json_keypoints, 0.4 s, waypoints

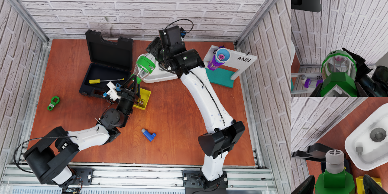R 500 -73 272, 62 30 -73, -35 -72 -59, 69. L 382 13 244, 93 -33 18, -11 21 97, 43. Camera 67 -30 911, 34 0 -94, 2 -100 1
{"right": {"points": [425.8, -109.1, 359.4, 515.6, -40.9, 298.8, 484.6, -105.6, 245.7]}, "left": {"points": [270.4, 52.2, 222.1, 378.0, 19.3, 274.3, 385.2, 6.0, 213.2]}}

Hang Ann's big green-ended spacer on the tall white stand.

{"right": {"points": [427.8, -108.0, 360.5, 518.6, -39.1, 302.0, 487.7, -103.2, 247.3]}, "left": {"points": [270.4, 52.3, 222.1, 380.5, 14.8, 253.4, 382.7, 10.5, 234.0]}}
